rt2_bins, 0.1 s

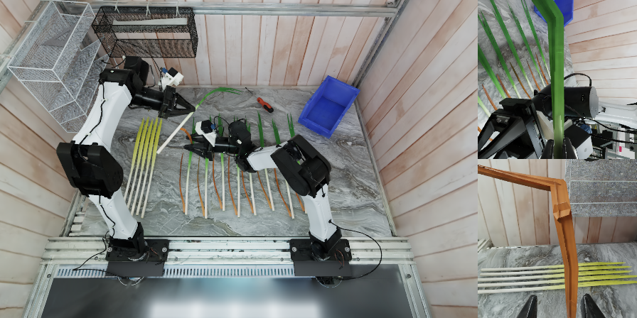R 326 140 171, 8 100 -1, 100 -8 -1, 33. L 375 119 285, 4 -90 -44, -24 -43 87, 9. Camera -140 -26 895, 48 -1 -88, 0 -100 1

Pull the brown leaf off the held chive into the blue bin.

0 128 129 128 128 127 128 170 128 128 128 128 128 128 239
